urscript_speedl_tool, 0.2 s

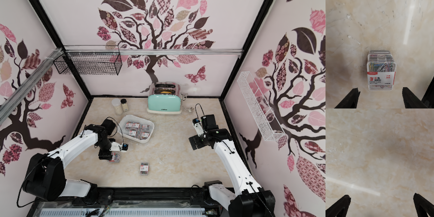R 207 721 370, -5 92 40, 93 -9 34, 93. L -308 803 327, -1 100 -2, 4 -2 -100, 62. Camera 890, 0 77 64, 100 0 0

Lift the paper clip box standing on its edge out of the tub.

speedl(in_tool([0.000, 0.000, 0.000, 0.00, 0.00, 0.00]), a=5) # right
rq_move(0) # right
speedl(in_tool([0.121, -0.115, -0.060, 0.26, 0.12, -1.12]), a=5) # left
rq_move(84) # left
